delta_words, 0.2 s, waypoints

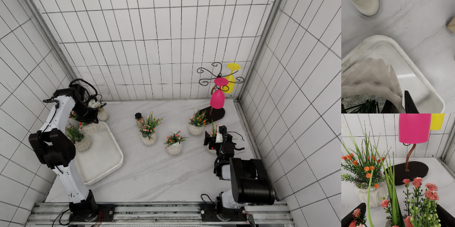R 219 746 492, -5 19 98, 100 5 4, 93. L -444 688 544, 10 98 16, 99 -9 -6, 12. Camera 862, -3 76 65, 100 4 0

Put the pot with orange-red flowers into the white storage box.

R right 0 L right 1 down 64 away 8 tipnear 1 cw 2 tipright 2 close 12
